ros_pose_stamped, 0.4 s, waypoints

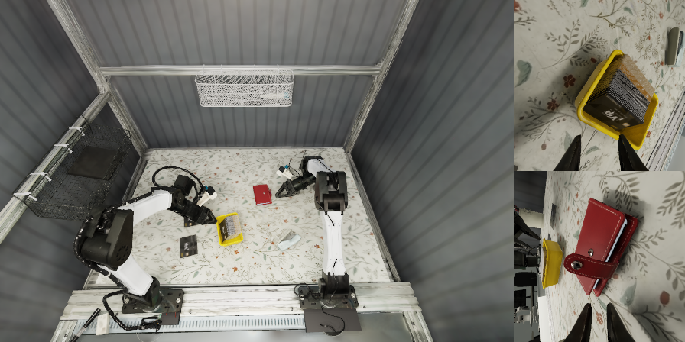R 419 -168 31, -20 83 -52, 40 -41 -82, 12. L 280 124 69, -3 -63 -77, -54 -64 55, 36. Camera -124 -59 886, 63 -1 -78, -2 -100 -1
right_pose: {position: {x: 0.4186, y: -0.1679, z: 0.0310}, orientation: {x: -0.840, y: -0.229, z: -0.016, w: 0.491}}
right_gripper: {position: 0.0119}
left_pose: {position: {x: 0.2800, y: 0.1237, z: 0.0695}, orientation: {x: 0.902, y: -0.269, z: 0.079, w: 0.328}}
left_gripper: {position: 0.0355}

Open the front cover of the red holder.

right_pose: {position: {x: 0.4202, y: -0.1714, z: 0.0491}, orientation: {x: -0.857, y: -0.131, z: 0.012, w: 0.498}}
right_gripper: {position: 0.0034}
left_pose: {position: {x: 0.2663, y: 0.1606, z: 0.1093}, orientation: {x: 0.842, y: -0.401, z: 0.187, w: 0.308}}
left_gripper: {position: 0.0513}
